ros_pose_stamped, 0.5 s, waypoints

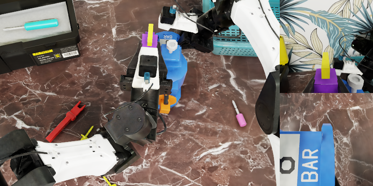R 479 -95 101, 2 58 -82, 100 -6 -2, 9. L 379 -14 251, 98 -10 16, -9 -99 -5, 32. Camera 7 -2 857, 41 1 -91, 0 -100 -1
right_pose: {position: {x: 0.4791, y: -0.0949, z: 0.1010}, orientation: {x: -0.696, y: -0.651, z: -0.213, w: 0.215}}
right_gripper: {position: 0.0089}
left_pose: {position: {x: 0.3787, y: -0.0139, z: 0.2514}, orientation: {x: 0.647, y: -0.048, z: 0.761, w: 0.018}}
left_gripper: {position: 0.0318}

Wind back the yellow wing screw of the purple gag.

right_pose: {position: {x: 0.4802, y: -0.0994, z: 0.0936}, orientation: {x: -0.698, y: -0.656, z: -0.203, w: 0.203}}
right_gripper: {position: 0.0000}
left_pose: {position: {x: 0.3806, y: 0.0105, z: 0.2426}, orientation: {x: 0.639, y: -0.034, z: 0.768, w: 0.029}}
left_gripper: {position: 0.0000}
